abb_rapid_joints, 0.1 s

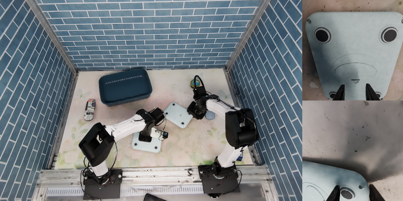R joints 11 103 62 -37 -8 50, 343 -221 28, 17 17 -97, -62 -75 -25, 36. L joints -50 102 68 -57 0 50, 197 68 55, 0 1 -100, -98 20 0, 25. Camera -112 43 980, 51 -1 -86, -4 -100 -1
T_ROB_R: MoveAbsJ [10.5,102.7,61.7,-37.1,-8.0,50.5], vmax, fine, tool0;
T_ROB_R: g_MoveTo 35.8;
T_ROB_L: MoveAbsJ [-50.4,101.6,68.4,-57.0,0.0,50.5], vmax, fine, tool0;
T_ROB_L: g_MoveTo 25.2;

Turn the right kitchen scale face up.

T_ROB_R: MoveAbsJ [7.6,103.2,65.8,-40.8,-11.0,33.1], vmax, fine, tool0;
T_ROB_R: g_MoveTo 0.0;
T_ROB_L: g_MoveTo 24.0;
